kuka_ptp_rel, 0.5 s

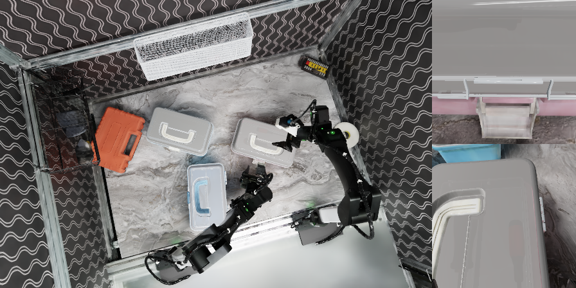R joints -5 95 68 -39 -46 -51, 376 -217 155, 34 69 -64, 85 -52 -11, 92. L joints -68 115 57 18 -29 -23, 258 -108 47, 71 -43 -56, -52 -85 0, 65. Camera 212 85 1246, 17 -4 -98, -26 -97 0

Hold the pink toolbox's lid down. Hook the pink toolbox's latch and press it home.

R: PTP_REL {A1 0.08, A2 1.43, A3 -3.78, A4 5.26, A5 0.07, A6 0.14}
R: GRIP(92.4)
L: PTP_REL {A1 1.53, A2 5.32, A3 3.48, A4 2.13, A5 1.20, A6 1.12}
L: GRIP(66.0)
